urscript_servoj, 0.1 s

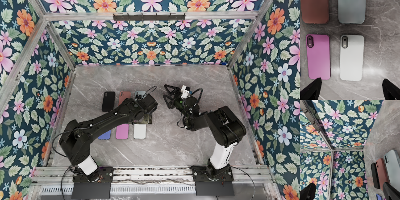R joints 23 105 35 70 -18 90, 408 -77 168, 75 66 -2, -3 0 -100, 95. L joints -48 96 75 -58 -14 -47, 260 72 129, 30 2 -95, 0 -100 -2, 94. Camera -121 10 970, 51 0 -86, -1 -100 -1
servoj([0.4031, 1.8411, 0.6117, 1.2276, -0.3196, 1.5775]) # right
rq_move(1) # right
servoj([-0.8453, 1.6738, 1.3166, -1.0113, -0.2407, -0.8220]) # left
rq_move(3) # left

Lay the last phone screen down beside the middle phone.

rq_move(2) # right
servoj([-0.8460, 1.6491, 1.3152, -1.0060, -0.2503, -0.8228]) # left
rq_move(1) # left
